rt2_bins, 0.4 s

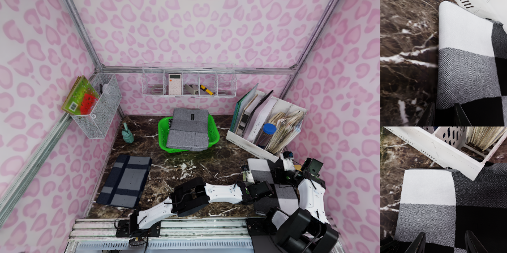R 228 -389 98, 61 11 -79, -1 -99 -15, 45. L 197 -273 32, 58 -44 -68, -9 -87 49, 23. Camera -122 60 882, 65 0 -76, -1 -100 -1

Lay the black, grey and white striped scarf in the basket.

0 130 144 118 150 122 137 128 127 160 138 127 122 142 253
